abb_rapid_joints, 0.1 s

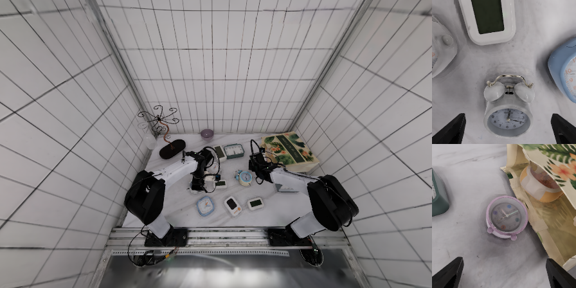R joints 25 94 48 -9 35 25, 383 -233 87, 68 -31 -66, -26 -95 18, 93. L joints -31 99 69 -61 -1 61, 259 151 81, 0 1 -100, -100 5 0, 92. Camera -54 60 800, 65 0 -76, 0 -100 0
T_ROB_R: MoveAbsJ [25.0,94.1,48.4,-8.6,34.6,24.7], vmax, fine, tool0;
T_ROB_R: g_MoveTo 92.6;
T_ROB_L: MoveAbsJ [-31.3,98.9,69.4,-61.2,-0.6,61.4], vmax, fine, tool0;
T_ROB_L: g_MoveTo 91.7;

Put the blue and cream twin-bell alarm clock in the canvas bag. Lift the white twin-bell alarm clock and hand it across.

T_ROB_R: MoveAbsJ [23.3,84.5,41.2,0.2,21.9,12.1], vmax, fine, tool0;
T_ROB_L: g_MoveTo 92.2;
